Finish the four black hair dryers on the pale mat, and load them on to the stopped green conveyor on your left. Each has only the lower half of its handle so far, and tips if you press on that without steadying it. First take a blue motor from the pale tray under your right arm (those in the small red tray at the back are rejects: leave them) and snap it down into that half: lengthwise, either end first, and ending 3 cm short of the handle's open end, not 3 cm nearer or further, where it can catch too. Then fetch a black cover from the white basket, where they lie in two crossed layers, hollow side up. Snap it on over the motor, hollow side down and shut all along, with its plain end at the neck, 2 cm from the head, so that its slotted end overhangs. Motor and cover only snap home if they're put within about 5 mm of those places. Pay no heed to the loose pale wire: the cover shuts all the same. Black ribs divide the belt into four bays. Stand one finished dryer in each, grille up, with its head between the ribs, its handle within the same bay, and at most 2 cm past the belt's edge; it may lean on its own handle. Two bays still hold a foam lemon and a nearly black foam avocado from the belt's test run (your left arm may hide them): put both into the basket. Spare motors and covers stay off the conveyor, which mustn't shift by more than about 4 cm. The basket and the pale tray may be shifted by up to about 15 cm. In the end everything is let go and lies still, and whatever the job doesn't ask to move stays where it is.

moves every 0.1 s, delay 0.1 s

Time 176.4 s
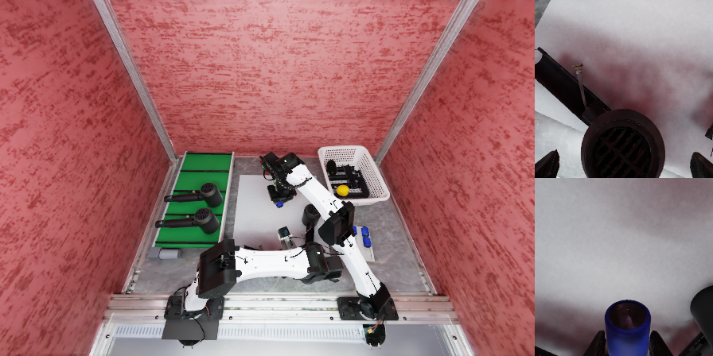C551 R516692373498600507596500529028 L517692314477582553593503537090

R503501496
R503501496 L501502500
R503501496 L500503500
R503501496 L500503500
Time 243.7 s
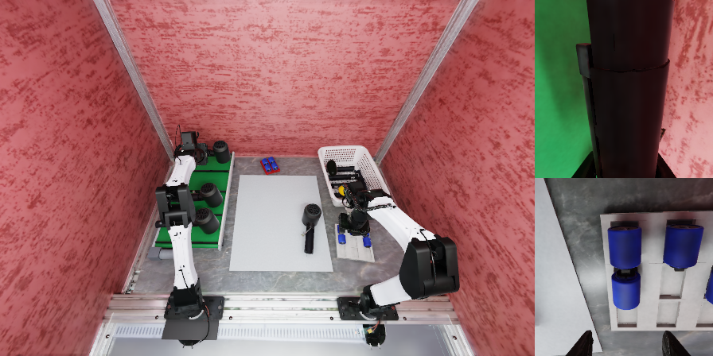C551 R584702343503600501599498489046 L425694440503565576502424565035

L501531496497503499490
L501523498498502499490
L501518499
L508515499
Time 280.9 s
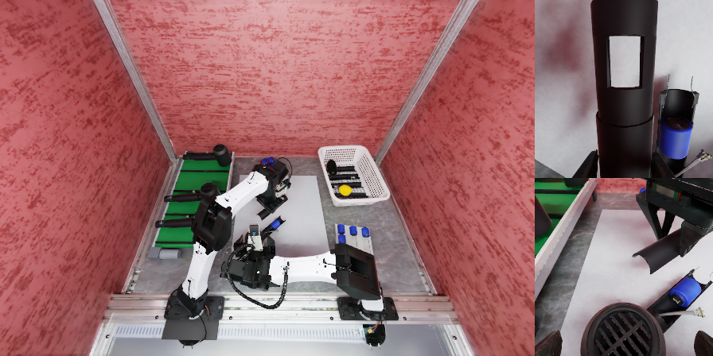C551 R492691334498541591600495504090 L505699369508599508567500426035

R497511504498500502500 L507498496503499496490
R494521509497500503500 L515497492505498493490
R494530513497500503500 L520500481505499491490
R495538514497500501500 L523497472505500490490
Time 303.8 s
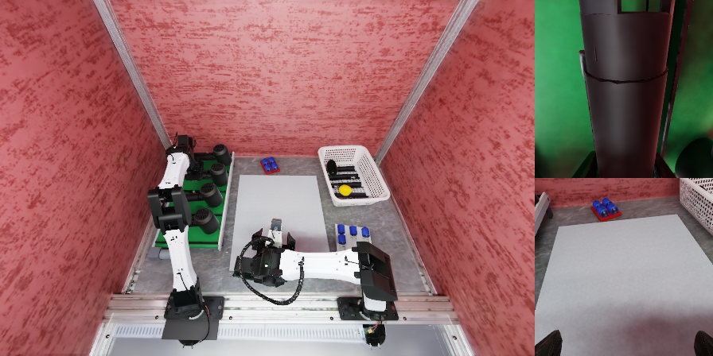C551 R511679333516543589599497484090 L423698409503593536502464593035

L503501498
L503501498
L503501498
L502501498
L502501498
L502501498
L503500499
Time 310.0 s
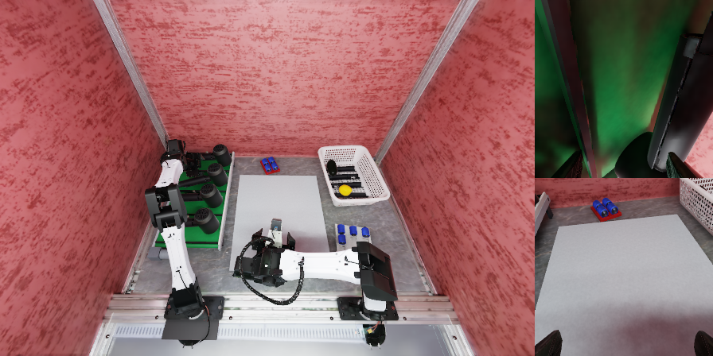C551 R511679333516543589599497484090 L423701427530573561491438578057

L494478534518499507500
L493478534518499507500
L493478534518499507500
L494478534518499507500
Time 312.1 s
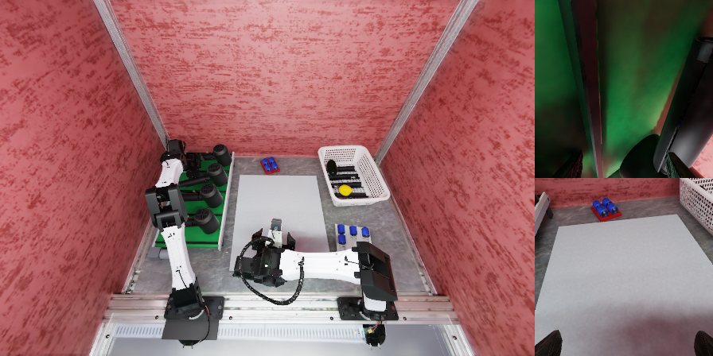C551 R511679333516543589599497484090 L423701425530576558491442581056

L500451502506500501500
L500452504508501502500
L500463507509500502500
L501471512511500503500
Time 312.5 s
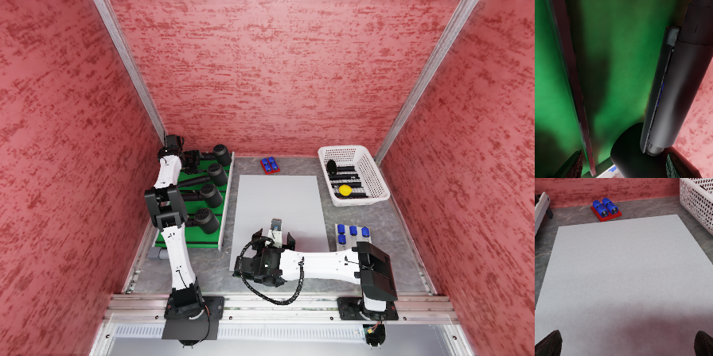C551 R511679333516543589599497484090 L423696426530575559491441580056

L500475517513500504500
L500478521514500504500
L499479522515500504500
L501481523515500504500
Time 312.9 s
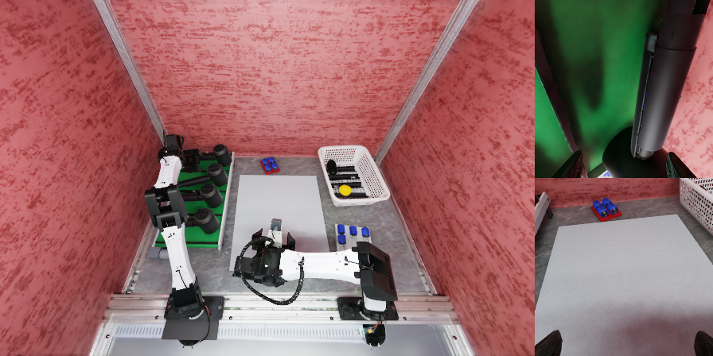C551 R511679333516543589599497484090 L422695429528572563492436576056

L502483520513500503500
L503481518512501503500
L504482515510501502500
L505485511508501501500
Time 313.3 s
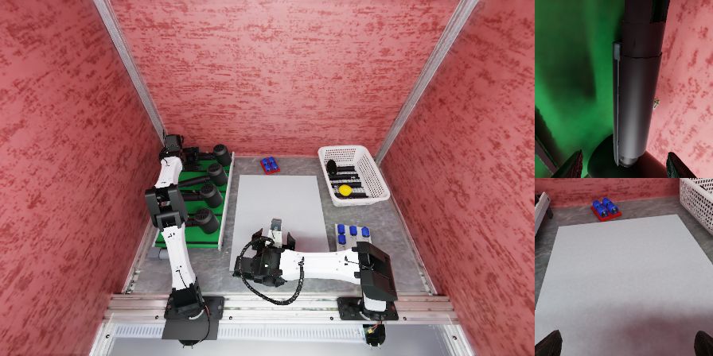C551 R511679333516543589599497484090 L421694433526567569494430571056

L505487508506501501500
L506489507505501501500
L506489506504501501500
L506489506504501501500
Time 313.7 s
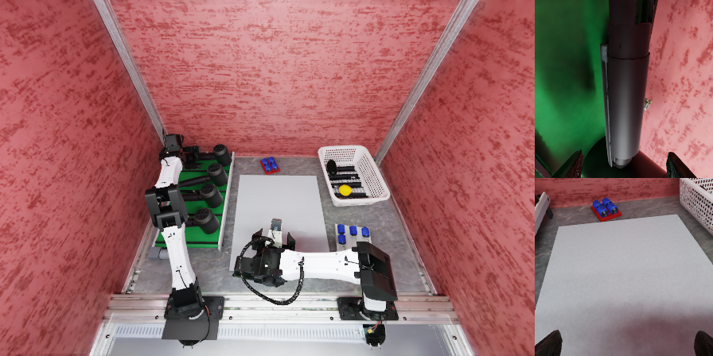C551 R511679333516543589599497484090 L421693434525566571495428569056

L505490505504501500500
L502491504503500500500
L500492503
L499494501
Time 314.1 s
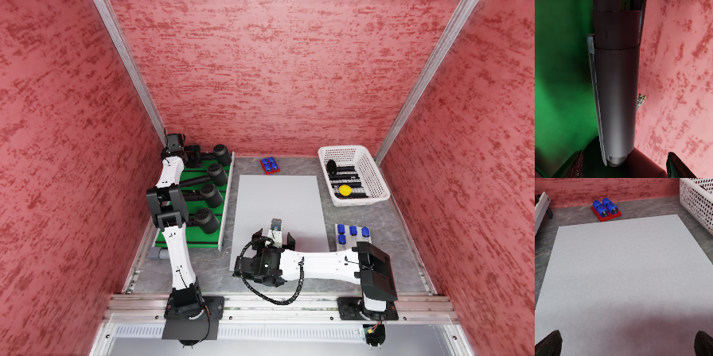C551 R511679333516543589599497484090 L422692435526564572496426567056

L499494501
L499495501
L499495501
L499495500
L500496500
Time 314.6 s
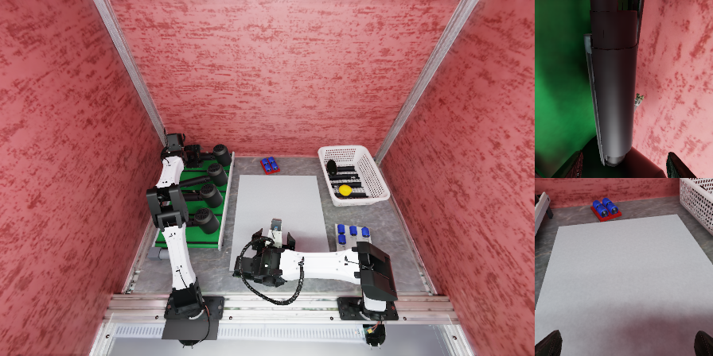C551 R511679333516543589599497484090 L422692435525564572495426567056

L500497500
L500497500
L500497500
hold
hold
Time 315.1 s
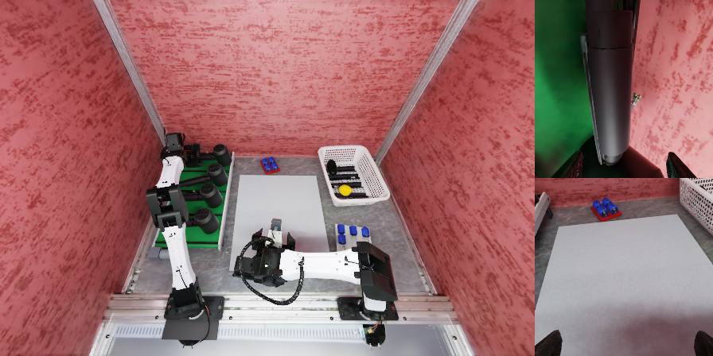C551 R511679333516543589599497484090 L422691435525564573495426567056

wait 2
L500499504502500500500
L500498508503500501500
L501505511
L503513514
L505525514499500500500
L506533512496500499500
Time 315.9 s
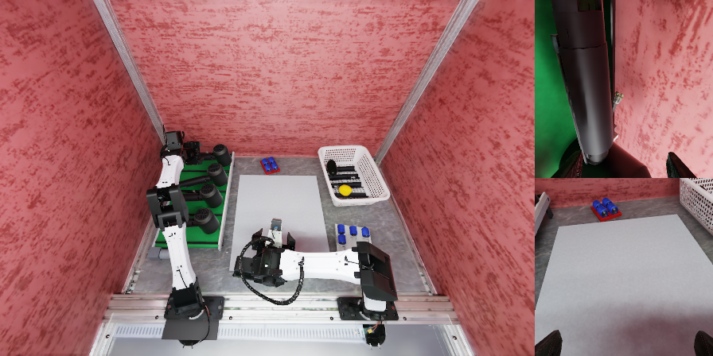C551 R511679333516543589599497484090 L422689439525561575496423563056

L507533511496500499500
L506529509495500499500
L505524508496500499500
L505523507497500500500
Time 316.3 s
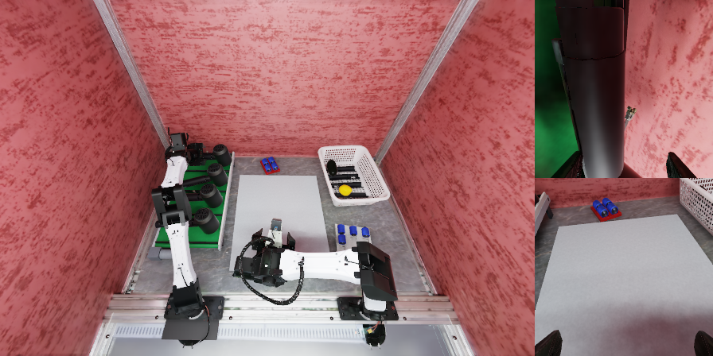C551 R511679333516543589599497484090 L423694442526561575495423564056

L505524503496500500500
L505524501496500500500
L505524500496500500500
L504524500496500499500
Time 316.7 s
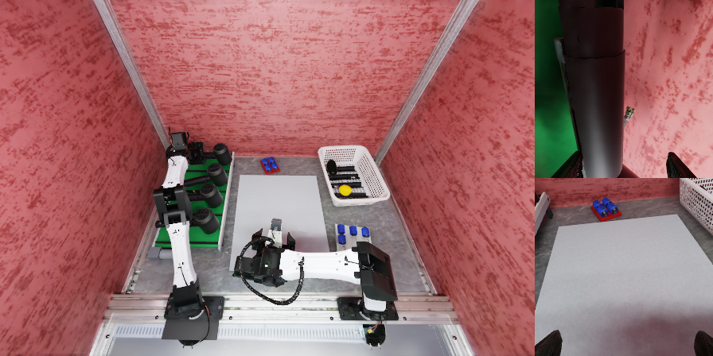C551 R511679333516543589599497484090 L424694443525561575495423564056

L504525500496500499500
L505525500496500500500
L504524500496500500460
L504523499496501500460
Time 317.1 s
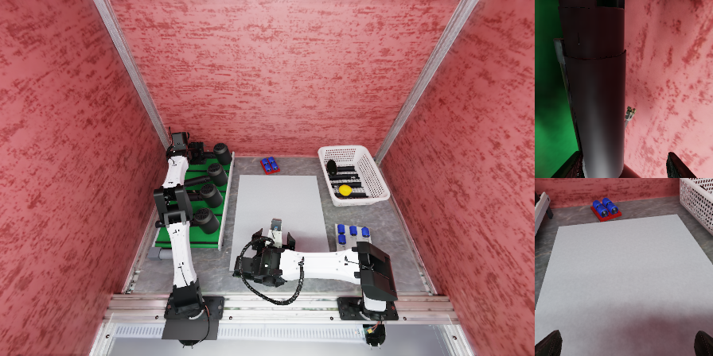C551 R511679333516543589599497484090 L424695444525561575495423564047

L502517498496500500463
L501510501499500500480
L500507501499500500481
L500507501
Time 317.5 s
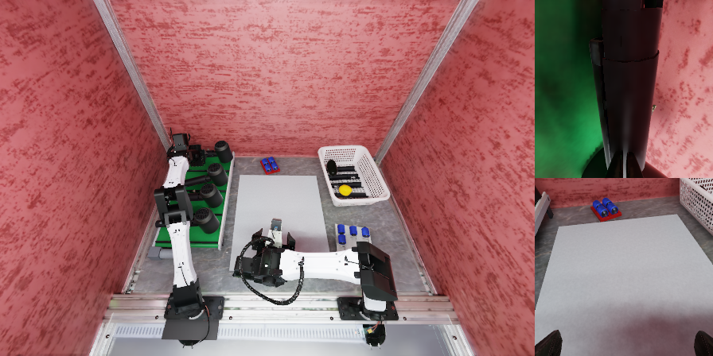C551 R511679333516543589599497484090 L424697443526563573495425566000

L497505501
L494503501500501501500
L492503501
L491503501
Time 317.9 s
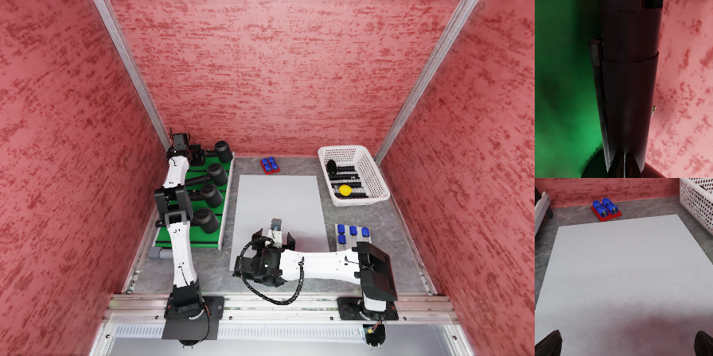C551 R511679333516543589599497484090 L424697443526563573495426567000

L492503502
L494504502
L494504502
L493504502
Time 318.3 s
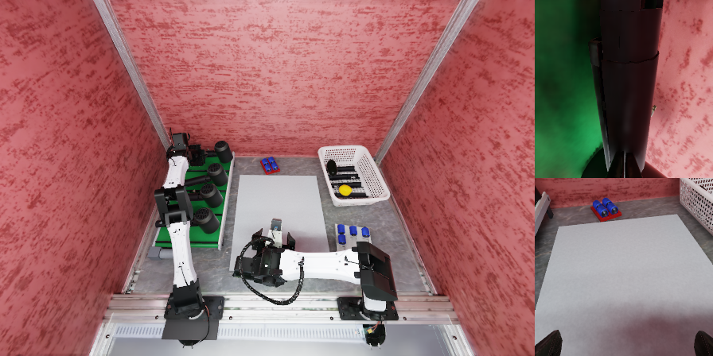C551 R511679333516543589599497484090 L424697443527564572495426567000

L493504502
L493504502
L493504502
L493504502
L493504502
L493504502
L493504502
L493504502
L493504502
L493504502
L493504502
L493503502501499501540
L493501502501499501540
L494501502501500501535
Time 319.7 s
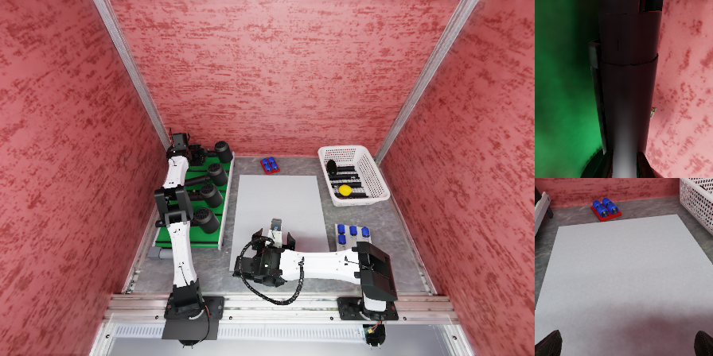C551 R511679333516543589599497484090 L424699443526564572495426567039

L495494500501500501511
L495489500502500501506
L495485501
L498487505505499500500
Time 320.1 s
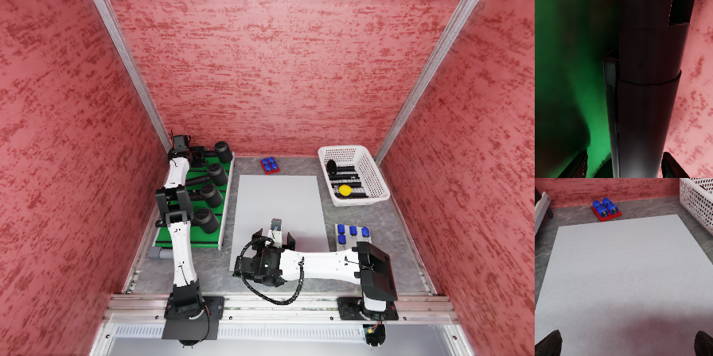C551 R511679333516543589599497484090 L424701443526564572495426567050

L500489508507498500500
L503491510508498500500
L506491512508498499500
L507492511507498499500
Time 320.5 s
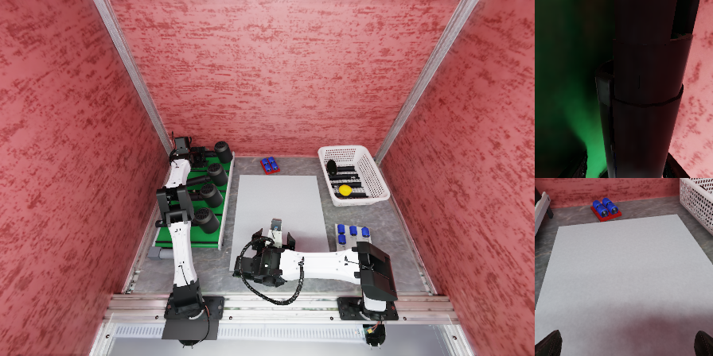C551 R511679333516543589599497484090 L424702446525560576495423563050

L507495510507498498500
L505498509506498498500
L503501507505498498500
L501501503
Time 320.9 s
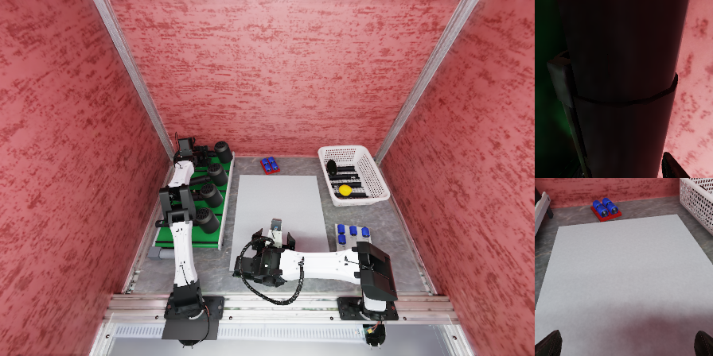C551 R511679333516543589599497484090 L427702450525555580493419558050

hold
L498501498
L497501496498500499500
L498500496
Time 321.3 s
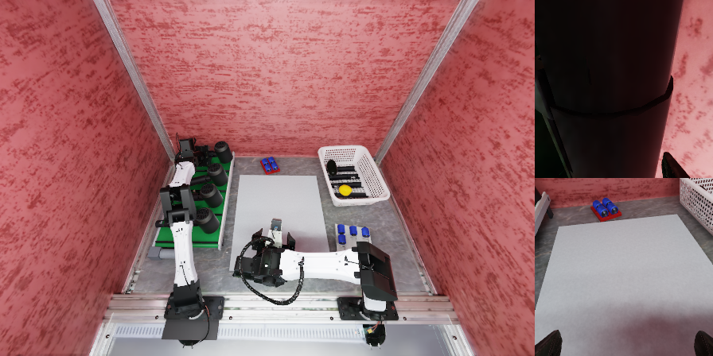C551 R511679333516543589599497484090 L427702451524552582492417555050

L498500496
L498501496
L498501496
L498501496
L497501496
L497501496
L498501496
L500501497
L500501497
L500501497
L500501497
L500500497
L500500498
L500500498
L500499498
hold
L500500499499500500460
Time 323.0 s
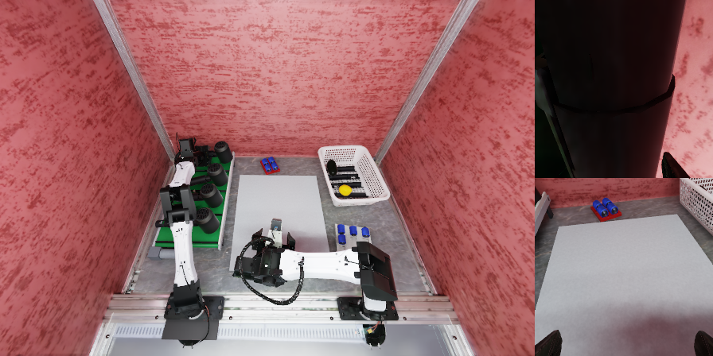C551 R511679333516543589599497484090 L427702450525553581492418556050

L500499499500500500460
L499497501502500501466
L500497501502500501466
L499490501502500501466
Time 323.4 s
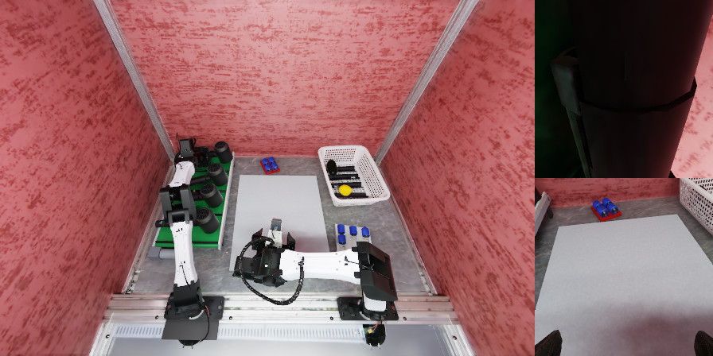C551 R511679333516543589599497484090 L427703450525555580492419558035

L498482500
L497479499
L496477498503500501490
L494475496505501501490
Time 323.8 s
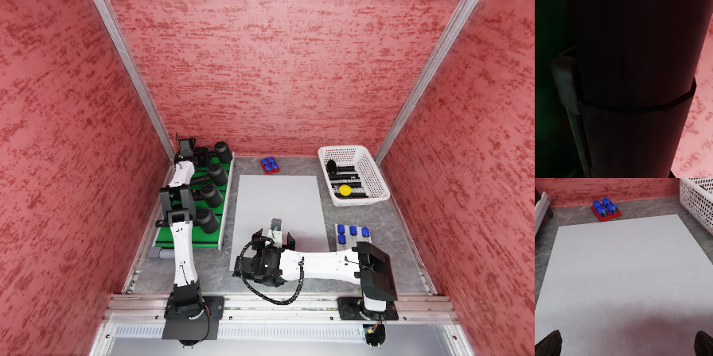C551 R511679333516543589599497484090 L427703449525556579492420559035

L493474496507501501490
L494475494508501501490
L495476494508501501490
L497477496508501501490
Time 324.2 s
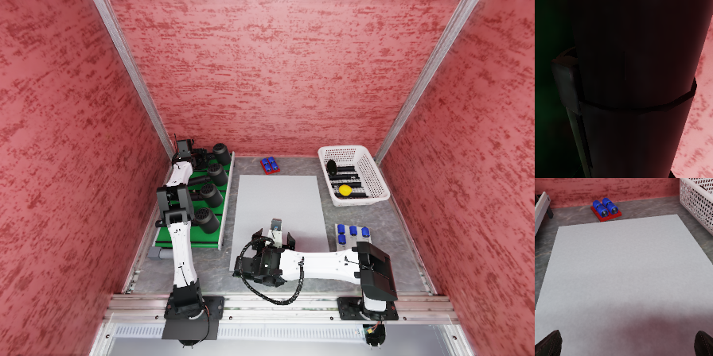C551 R511679333516543589599497484090 L425704444525558578494421561035

L498477498507500500490
L499481502507499499490
L501484504506499498490
L500484506506499498490
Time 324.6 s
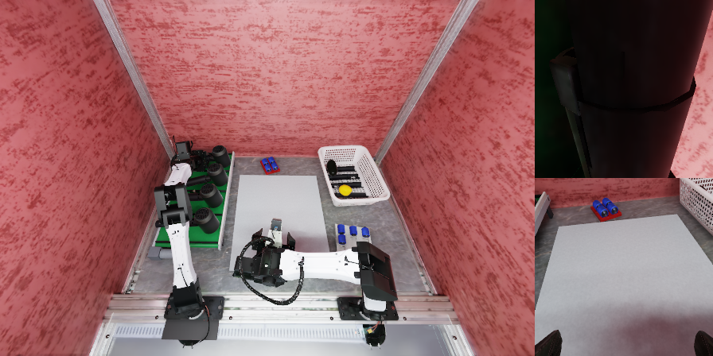C551 R511679333516543589599497484090 L425704442525558578494421561035

L500484506505499499490
L500484506505499499490
L500484506505499499490
L500484506505499498490
L500484506505499499490
L500484506505499499490
L500484506505499499490
L500485505505499499490
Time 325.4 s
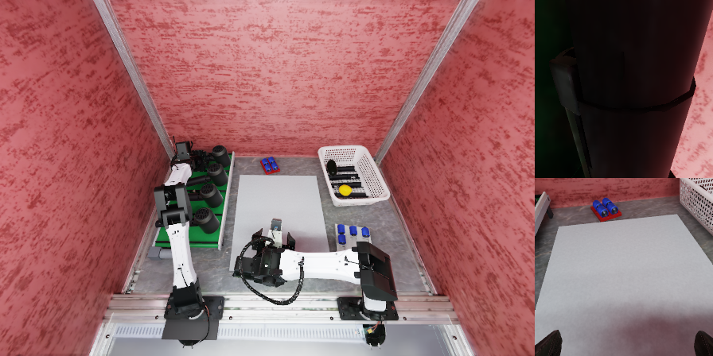C551 R511679333516543589599497484090 L425703443525558578493421561035

L500486505505500499490
L500486504505500500490
L501487504505501501490
L500488504504501501490
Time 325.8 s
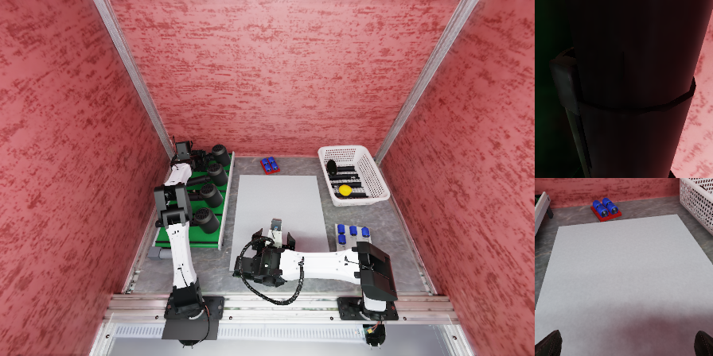C551 R511679333516543589599497484090 L425703443524557578491421560035

L501488503504501502490
L501488503504501502490
L500489503504501501490
L500489503503501501490
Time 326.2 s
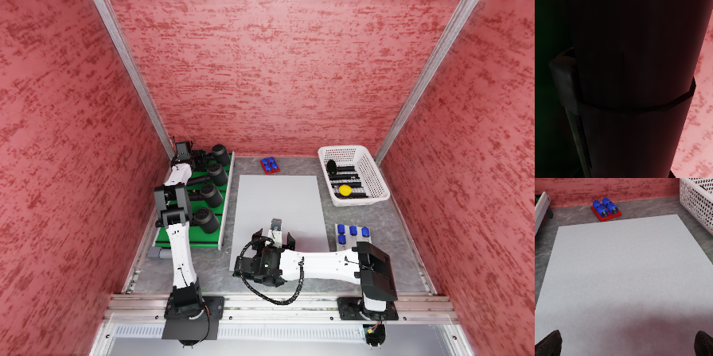C551 R511679333516543589599497484090 L425703443524556579491420560035

L500490502503501501490
L501491501
L501491501
L501493501
